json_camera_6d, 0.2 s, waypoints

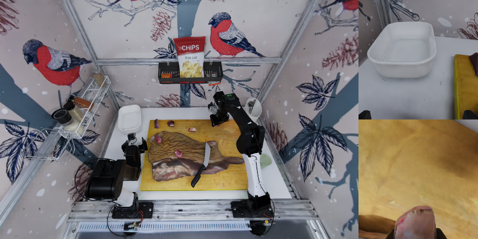R 241 32 962, -8 57 82, 91 -30 30, 32. L -274 131 901, -25 -56 79, 97 -18 18, 85. Camera 876, -1 -65 -76
{"right": {"position": [0.241, 0.032, 0.962], "rotation": [-0.410, -0.765, 0.496, 0.909, -0.295, 0.295], "gripper": 0.032}, "left": {"position": [-0.274, 0.131, 0.901], "rotation": [-0.044, -0.809, -0.586, 0.967, -0.181, 0.177], "gripper": 0.085}}

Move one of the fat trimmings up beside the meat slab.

{"right": {"position": [0.223, 0.045, 0.957], "rotation": [-0.006, -0.821, 0.571, 1.000, -0.005, 0.004], "gripper": 0.027}, "left": {"position": [-0.274, 0.130, 0.901], "rotation": [-0.044, -0.808, -0.587, 0.967, -0.181, 0.177], "gripper": 0.085}}
